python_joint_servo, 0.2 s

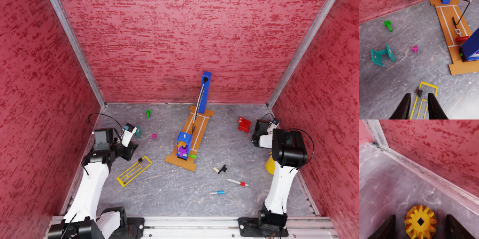R joints -10 128 66 23 35 25, 494 -492 14, 53 -68 -51, -78 -62 1, 65. L joints 7 62 46 -32 26 25, 307 269 182, 66 -36 -66, -48 -88 0, 22. Camera -127 61 893, 64 -1 -77, 0 -100 1
right.servo_j([-0.177, 2.228, 1.156, 0.401, 0.604, 0.433])
right.gripper.move(0.065)
left.servo_j([0.129, 1.074, 0.808, -0.558, 0.458, 0.444])
left.gripper.move(0.022)

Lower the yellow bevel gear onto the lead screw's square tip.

right.gripper.move(0.025)
